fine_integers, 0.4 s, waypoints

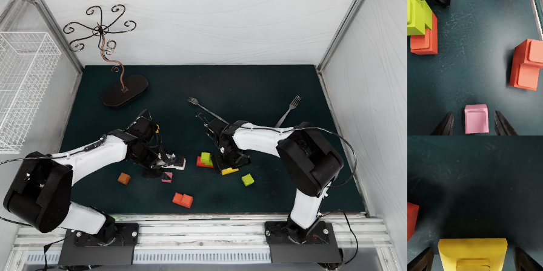R 232 -105 16, 0 -1 -100, 28 -96 1, 83. L 200 114 61, -8 -51 -86, -98 17 -1, 47. Camera -115 -15 861, 50 1 -87, -1 -100 -1
23203,-10526,1560,31003,4428,-69,8302,19953,11358,6136,17291,-20650,4919,4656

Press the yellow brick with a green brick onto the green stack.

23223,-10509,1539,31007,4429,-59,8434,20106,12384,6092,20296,-22929,876,5002
